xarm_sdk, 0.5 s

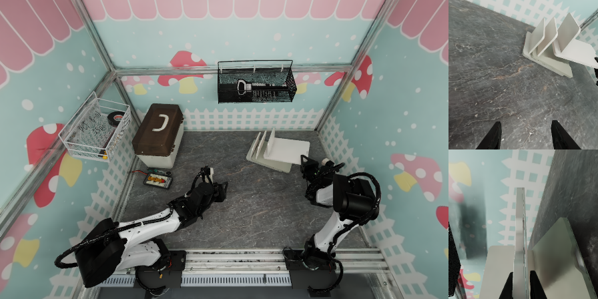R 437 -360 118, 98 11 -14, -12 -18 -98, 12. L 272 60 145, 76 -47 -44, -25 -85 47, 49. Camera -125 45 883, 63 0 -78, 0 -100 0
right.set_servo_cartesian([436.9, -359.6, 117.7, -98.3, -9.6, -82.3])
right.set_gripper_position(109)
left.set_servo_cartesian([272.2, 59.5, 145.1, 133.1, -49.6, 22.9])
left.set_gripper_position(447)

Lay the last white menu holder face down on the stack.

right.set_servo_cartesian([446.0, -347.8, 96.5, -98.5, -9.5, -82.1])
right.set_gripper_position(0)
left.set_servo_cartesian([272.1, 59.5, 145.0, 133.1, -49.6, 22.8])
left.set_gripper_position(456)
